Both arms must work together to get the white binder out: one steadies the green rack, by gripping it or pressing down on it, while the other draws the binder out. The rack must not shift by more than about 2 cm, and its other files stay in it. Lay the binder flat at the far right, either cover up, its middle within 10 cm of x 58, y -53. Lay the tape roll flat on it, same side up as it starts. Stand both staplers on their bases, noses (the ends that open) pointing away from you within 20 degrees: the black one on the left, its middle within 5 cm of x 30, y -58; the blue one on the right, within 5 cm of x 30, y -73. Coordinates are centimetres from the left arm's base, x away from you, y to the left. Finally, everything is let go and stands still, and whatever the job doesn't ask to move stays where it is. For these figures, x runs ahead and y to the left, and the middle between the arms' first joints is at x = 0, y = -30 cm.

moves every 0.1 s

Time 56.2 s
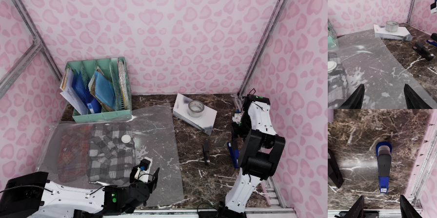C550 R589694361499599490600501501051 L486687327539533586591502458062

R498487500
R498486500
R498488500
R499491500
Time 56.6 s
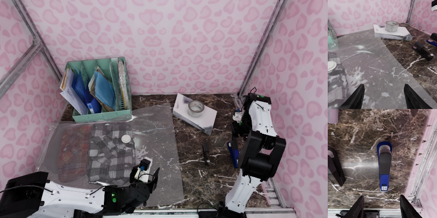C550 R588691361499600492600501501051 L486687327539533586591502458062

R499496500
hold
R500502500
R501502500
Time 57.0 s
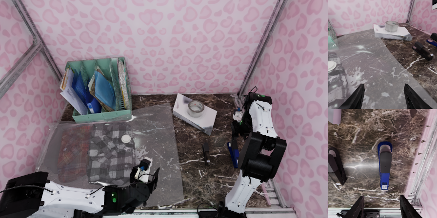C550 R588690361499600493600501501051 L486687327539533586591502458062

R501502500
R501502500
R501502500
R501502500
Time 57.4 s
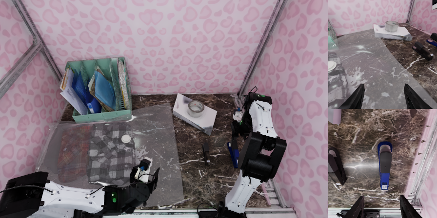C550 R588690361499600493600501501051 L486687327539533586591502458062

hold
R500502500
hold
hold
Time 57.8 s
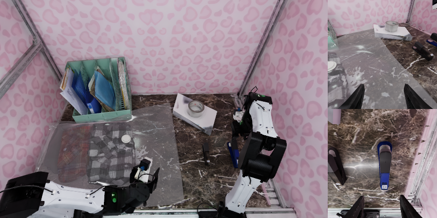C550 R588690361499600493600501501051 L486687327539533586591502458062

hold
hold
hold
hold
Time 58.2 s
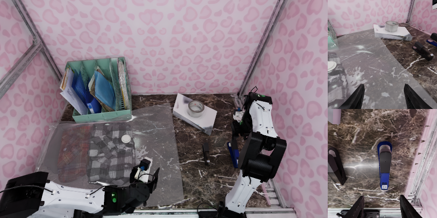C550 R588690361499600493600501501051 L486687327539533586591502458062

done
